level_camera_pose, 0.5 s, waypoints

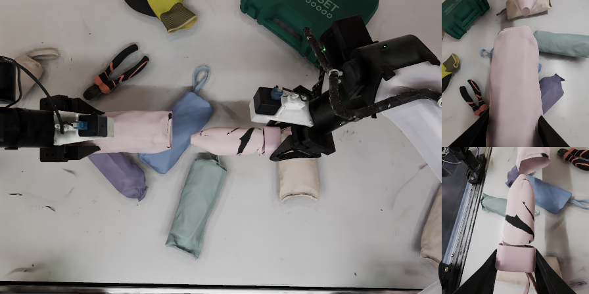R 92 609 140, -64 72 -26, -5 29 95, 52. L -211 621 160, 62 77 16, 1 19 -98, 50. Camera 737, 0 98 21, 100 0 0
R523652285436572474495529595052 L447655290562577516501519402050

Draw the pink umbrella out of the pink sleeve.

R529652268437575481488515598011 L437655283557578526523514404010
